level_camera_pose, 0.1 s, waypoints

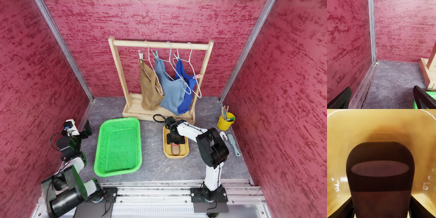R 106 878 432, 2 99 10, 100 -2 2, 75. L -479 691 450, -21 2 98, 98 0 22, 92. Camera 899, 2 77 64, 100 -3 0
R527719358502599510600498502075 L380673362479502598598500522092

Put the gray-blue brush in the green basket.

R526702356502599512600498502076 L380673362479502598598499521092
